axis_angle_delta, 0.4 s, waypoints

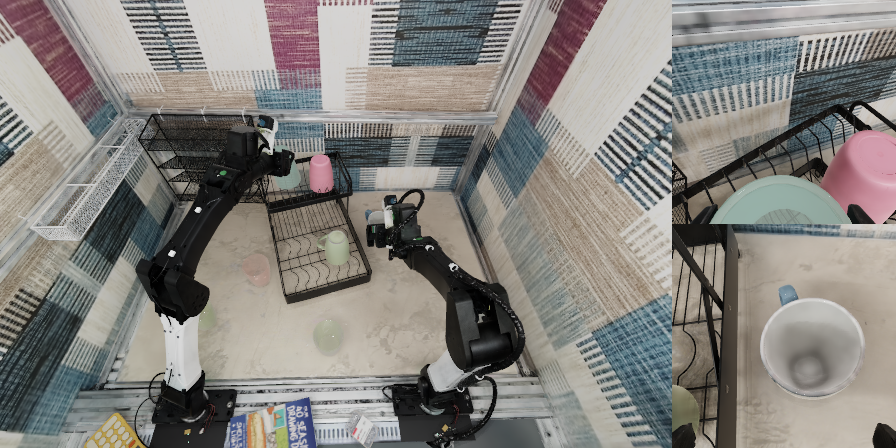R 445 -218 148, 74 19 -65, 17 -98 -9, 93. L 567 82 355, 85 -35 -39, -35 -93 7, 63. Camera -116 -62 882, 63 -1 -78, -3 -100 -1

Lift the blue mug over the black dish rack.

right position: 1.1 -1.3 -0.5; rotation: -0.95 -0.25 -0.17 5.3; gripper: 9.3
left position: 0.7 0.0 -0.3; rotation: 0.72 -0.68 -0.07 3.9; gripper: 2.2
